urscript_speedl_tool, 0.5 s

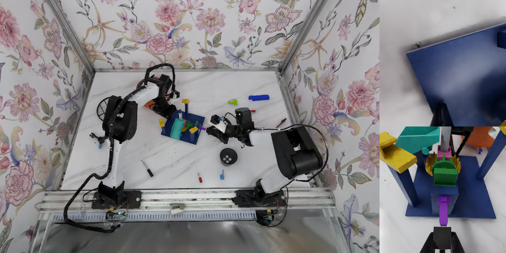R 100 837 459, -81 51 30, 31 -7 95, 17. L -104 880 561, 21 98 -4, 82 -20 -54, 0. Camera 903, 0 87 50, 100 0 0

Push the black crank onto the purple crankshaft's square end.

speedl(in_tool([0.016, 0.002, 0.025, -0.07, 0.03, -0.10]), a=5) # right
rq_move(255) # right
speedl(in_tool([0.000, 0.000, 0.000, 0.00, 0.00, 0.00]), a=5) # left
rq_move(255) # left
